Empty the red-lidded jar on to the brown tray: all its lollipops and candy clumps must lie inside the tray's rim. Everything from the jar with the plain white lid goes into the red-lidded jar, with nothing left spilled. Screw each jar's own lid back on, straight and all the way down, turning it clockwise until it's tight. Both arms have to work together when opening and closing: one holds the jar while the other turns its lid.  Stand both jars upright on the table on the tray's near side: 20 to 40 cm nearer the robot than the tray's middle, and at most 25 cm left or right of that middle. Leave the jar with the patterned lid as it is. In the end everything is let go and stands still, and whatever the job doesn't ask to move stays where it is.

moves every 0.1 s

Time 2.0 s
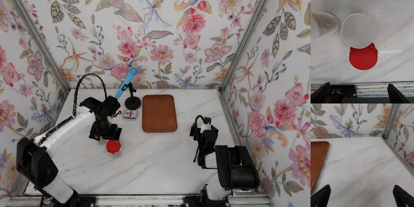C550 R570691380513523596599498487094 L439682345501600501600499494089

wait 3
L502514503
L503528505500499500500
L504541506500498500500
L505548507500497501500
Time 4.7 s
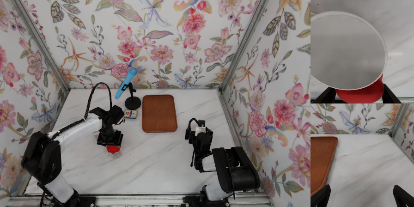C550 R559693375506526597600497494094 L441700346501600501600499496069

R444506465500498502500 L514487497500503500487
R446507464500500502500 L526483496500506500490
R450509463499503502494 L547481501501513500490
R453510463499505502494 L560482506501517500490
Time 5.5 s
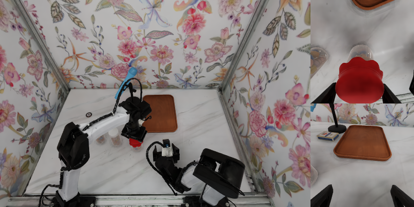C550 R512699352486528595599501515087 L471698356502600501595498468069

R457510481505507501500 L517503510499510501490
R459510485507506501500 L506503502499507501490
R459508489509505501500 L501503497499504501490
R456508491511504502500 L501505498499503501490
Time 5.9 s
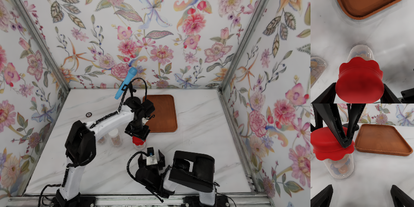C550 R495705346485524596599499516087 L473699359502600501593499463069

R459504493511503503500 L501504498
R463501495511503503500 L501504498
R481496498509503502500 L501503498
R493495500506504501500 L501503498
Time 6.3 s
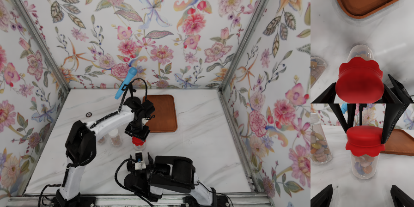C550 R482707344483516597598501517087 L473700358501600500593499462069

R503495501504504500500 L501502499
R504497501503504500500 L501502499
R503498500502503499500 L501502499
R503499500502503499500 L501502499
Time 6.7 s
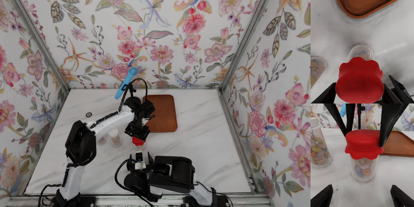C550 R483706344484514598599502516087 L473700358501600500592499462069

R503500500 L501502499
R502501500 L501502499
L501502499
hold
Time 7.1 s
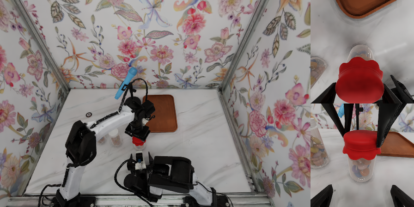C550 R484706344486513598599501514087 L473700358501600501592499461069

hold
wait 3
R497502513503502500500 L500501500
R494505526507504500500 L500500500
R492506537510505501500
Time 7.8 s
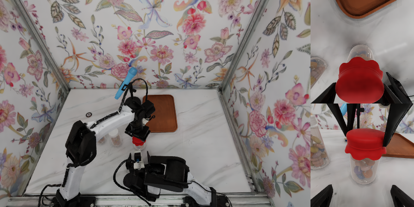C550 R482708347488510599599499512087 L473700358501600501592499461069

R495503543512506502500
R495494535510503503500
R496492525506500501500
R498493515502498498500
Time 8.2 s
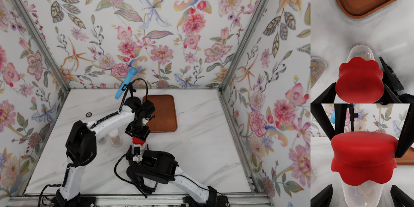C550 R481709357495500600600500505087 L473700358501600501592499461069

R497495510501497499500
R496497506500497500492
R496498504500497500492
R496499504500497500500
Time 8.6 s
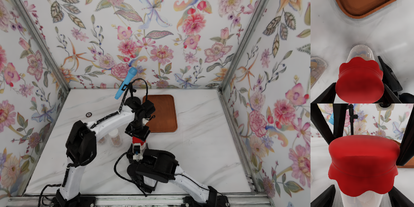C550 R481708359495500600600499505079 L473700358501600501592499461069

R497499504500497500500
R497499503500497501500
R498499503
R499500501500498500492
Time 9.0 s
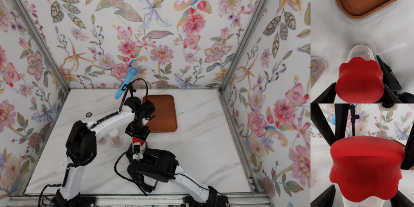C550 R481708359493500600600500507077 L473700358501600501592499461069

R499500501500499500492
hold
hold
hold
hold
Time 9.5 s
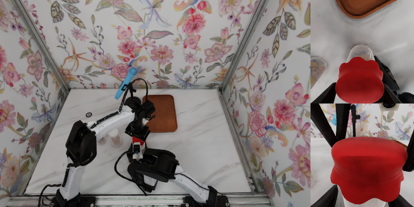C550 R480708360493500600600500507072 L473700358501600501592499461069

R500500499500500500474
R501500500500500500474
R498500499500499500482
R498500499500499500483
R498500499500499500483
R498500499 L501500500500482500490
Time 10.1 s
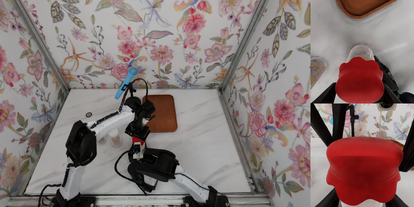C550 R481708360494500600600500506063 L473700358501600501593500462069

L501500499500464500490
L502500500501449500490
L503500500500440500490
L503500500500436500490
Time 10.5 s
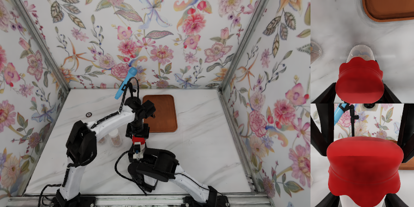C550 R481708360494500600600500506063 L474700356500600501600500504069

L503500500500434500490
L503500500501451499490
L502500500501468499490
L502500500500483499525
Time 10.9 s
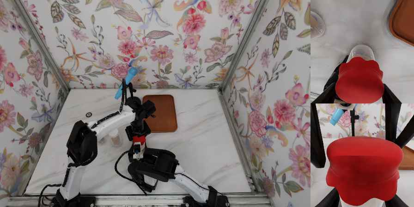C550 R481708360494500600600500506063 L476700355498600501589501546072

L502500500500491499525
L502500500500495499518
L500495502502497499500
L499492502502498499500
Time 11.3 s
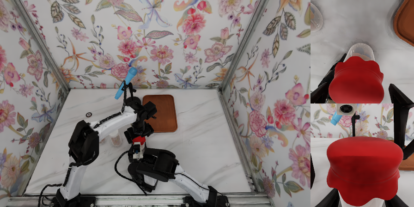C550 R481708360493500600600499507063 L477702354498600499586502551093

L498493502
L498493503502521499500
L497494504502542499500
L497494504501560499500
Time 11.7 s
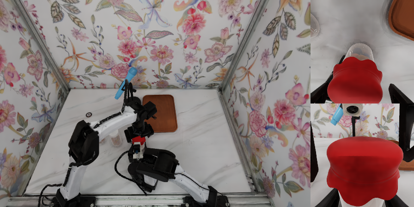C550 R481708360493500600600499507063 L476702355499600499594501534093

L497495504501569499500
L498495503501553499500
L498495503502535499500
L498495503502519499462
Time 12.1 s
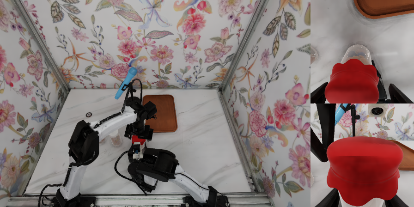C550 R481708360493499600600500507063 L474702357499600499599501488084

L498495503502510499462
L499494502501506498480
L501494502501504498487
L502494501501503498487
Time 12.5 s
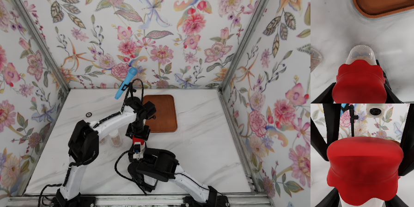C550 R481708360494499600600500506063 L473702357498600499598502482070

L502494501501501498487
L501494502502479498490
L501495501502458499490
L502495501502440499490
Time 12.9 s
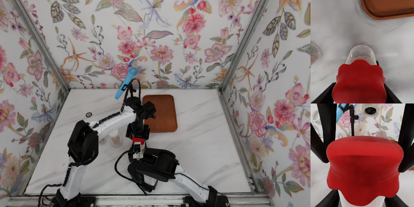C550 R481708360494499600600500506063 L474702356498600500600502500070

L502495501501430499490
L501496502501446499490
L501497501501465499490
L501491501501481500490
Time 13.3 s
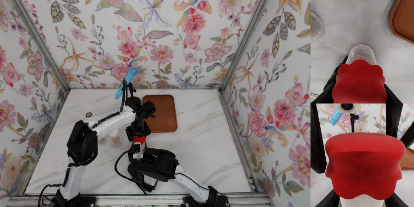C550 R481708360494499600600500506063 L476701355499600500590501544070

L501484501500489500490
L501474501500493500490
L501466502500495500490
L500476500500496500490
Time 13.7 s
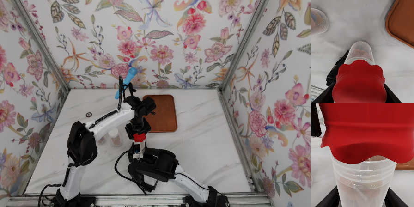C550 R481708360494500600600500506063 L477692356501600503587498549070

L499489499499497501490
L494501494496497504490
L494503495496497504490
L495503496497497503490
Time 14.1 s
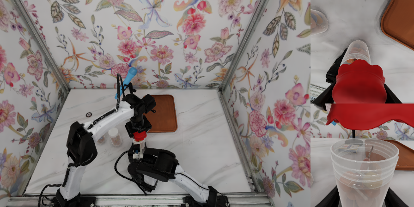C550 R481708360493500600600499507063 L477691356502600503587497549070

L496503497498497503490
L497503498498498502490
L498503499498498502490
L499503500
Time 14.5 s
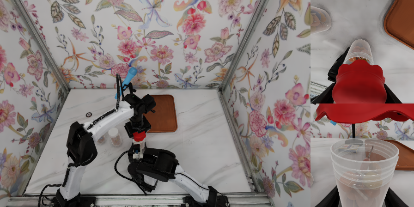C550 R481708360493500600600499507063 L477690355501600502586499551070

L500504501
L499507501
L499507500
L499504500
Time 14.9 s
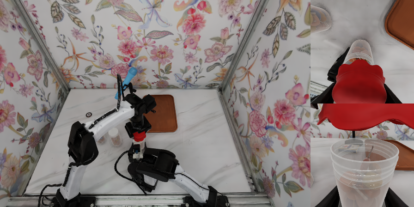C550 R481708360493500600600499507063 L477691355500600501586500551070

hold
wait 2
L485495500
L471489499500499500490
L450482492
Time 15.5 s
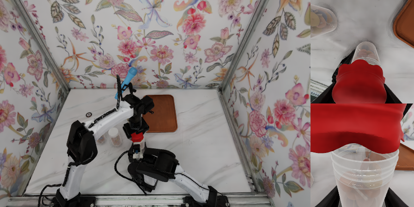C550 R481708360493500600600500507063 L471693354496600497585505553070

L438470487503500498490
R501494500 L432468474506501496490
R501488500 L432475466507503495490
R511483507497501496490 L428494462506504496490
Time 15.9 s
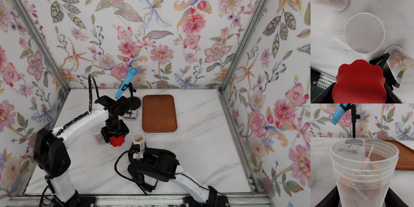C550 R481708360492501600600498508063 L448686343497600496583504556070

R521478515495502493490 L425507466505504497490
R536470528492504487490 L425525475505504498490
R549464540489506483490 L427536481506506498490
R557470546485507476490 L444550490507507498490
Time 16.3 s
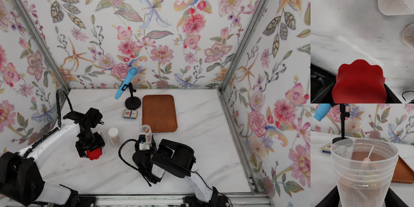C550 R494699369500510599599486502063 L421695330499600494580504559070

R559478546481507470490 L458559499508509498490
R560495543476506462490 L476558508509509499490
R560505542472505457490 L484553514510509499490
R559508543471505455490 L492539519511507500490
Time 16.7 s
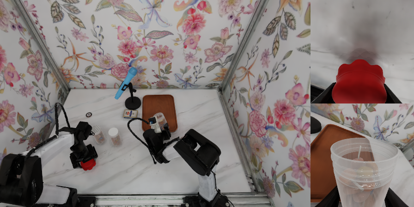C550 R514695385518530594589454498063 L412714326500600493583504556070

R560506544471506455490 L496529519510505500490
R550501537475504461490 L499517518510504500490
R541503530478503466490 L499511515508503500490
R525508520478494463490 L499506511506502501490
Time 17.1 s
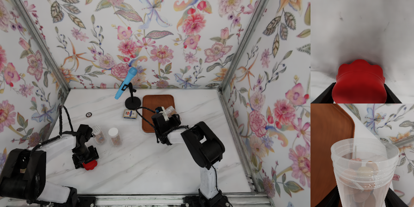C550 R530697398538542583567426507063 L411720329501600498584500554070

R513510515477486458490 L499503508504502501490
R504505515478481458490 L498502505503501501520
R499499518480480459490 L498501504503501501520
R496490520484482465490 L498489503503501501515
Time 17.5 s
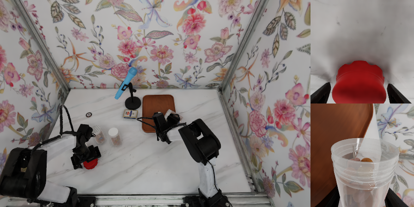C550 R530703401541546579531412536063 L412720330501600499584500554088

R496484520487484469490 L498477503503501501500
R498479517488485472490 L501465504503503501500
R500477514489487474490 L503455507503504501500
R504474511489488475490 L508442508502507501500
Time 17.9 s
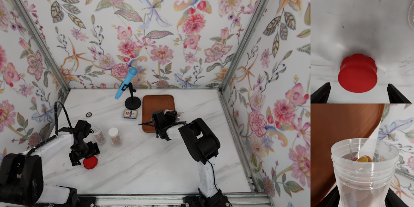C550 R528702403541547578501414552063 L412711332501600502585498553089

R505469509491489477490 L511433504500509501500
R507463508493489480490 L521430509499519501500
R507457507495490482490 L528433514498528502500
R507456507497491484490 L539453523497543502500
